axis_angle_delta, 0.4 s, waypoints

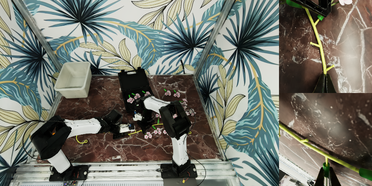R 223 -120 25, -43 11 -89, 58 -73 -37, 9. L 215 -2 14, 2 -56 -83, -100 -3 0, 4. Camera -99 -74 880, 60 -2 -80, -2 -100 1

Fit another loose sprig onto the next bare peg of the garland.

right position: 0.3 0.3 -0.2; rotation: 0.56 -0.70 -0.45 0.9; gripper: 0.2
left position: -1.0 1.6 -1.7; rotation: 0.85 0.51 0.11 5.1; gripper: 0.0
